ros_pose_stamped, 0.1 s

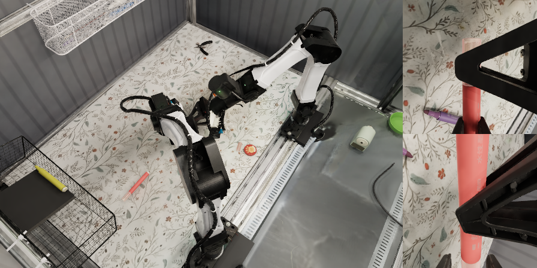R 298 4 114, 54 61 -59, 42 42 81, 30. L 264 49 120, -9 -56 -82, -60 -63 50, 14. Camera -95 497 998, 32 -44 -84, -81 -59 0
right_pose: {position: {x: 0.2985, y: 0.0039, z: 0.1143}, orientation: {x: 0.332, y: 0.827, z: 0.427, w: 0.152}}
right_gripper: {position: 0.0299}
left_pose: {position: {x: 0.2643, y: 0.0494, z: 0.1202}, orientation: {x: 0.901, y: -0.314, z: 0.054, w: 0.294}}
left_gripper: {position: 0.0138}

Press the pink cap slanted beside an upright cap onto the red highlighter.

right_pose: {position: {x: 0.2941, y: -0.0070, z: 0.1162}, orientation: {x: 0.335, y: 0.830, z: 0.418, w: 0.158}}
right_gripper: {position: 0.0309}
left_pose: {position: {x: 0.2613, y: 0.0496, z: 0.1199}, orientation: {x: 0.901, y: -0.316, z: 0.049, w: 0.293}}
left_gripper: {position: 0.0000}
